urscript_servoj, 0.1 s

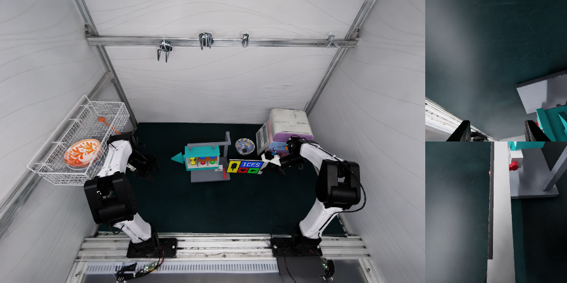R joints -5 104 72 -63 -52 -99, 317 -200 125, 1 79 -62, 100 0 2, 4. L joints 15 94 79 -79 21 -56, 278 321 148, 1 -37 -93, 96 -27 12, 49. Camera -125 64 865, 64 -2 -76, -1 -100 1
servoj([-0.0866, 1.8109, 1.2520, -1.1067, -0.9029, -1.7210]) # right
rq_move(242) # right
servoj([0.2610, 1.6468, 1.3714, -1.3852, 0.3667, -0.9845]) # left
rq_move(116) # left

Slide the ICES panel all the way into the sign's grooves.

rq_move(255) # right
servoj([0.1650, 1.7432, 1.4896, -1.3168, 0.4193, -1.2913]) # left
rq_move(113) # left
